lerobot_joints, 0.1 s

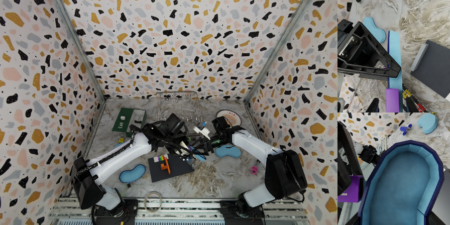R joints 18 91 59 -45 -71 -27, 228 -65 185, -22 92 -33, 71 -8 -70, 67. L joints -50 87 82 -49 17 90, 213 -24 236, 15 -61 -78, -52 62 -59, 30. Camera -110 67 870, 64 -1 -77, 1 -100 2
{"right_j1.pos": 17.9, "right_j2.pos": 91.3, "right_j3.pos": 59.3, "right_j4.pos": -45.1, "right_j5.pos": -70.9, "right_j6.pos": -27.0, "right_grip.pos": 72, "left_j1.pos": -50.0, "left_j2.pos": 87.2, "left_j3.pos": 81.6, "left_j4.pos": -48.9, "left_j5.pos": 16.6, "left_j6.pos": 89.9, "left_grip.pos": 32}

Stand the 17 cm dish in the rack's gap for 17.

{"right_j1.pos": 17.9, "right_j2.pos": 91.3, "right_j3.pos": 59.3, "right_j4.pos": -45.2, "right_j5.pos": -70.8, "right_j6.pos": -27.0, "right_grip.pos": 58, "left_j1.pos": -50.1, "left_j2.pos": 86.9, "left_j3.pos": 81.2, "left_j4.pos": -48.3, "left_j5.pos": 17.1, "left_j6.pos": 89.4, "left_grip.pos": 2}
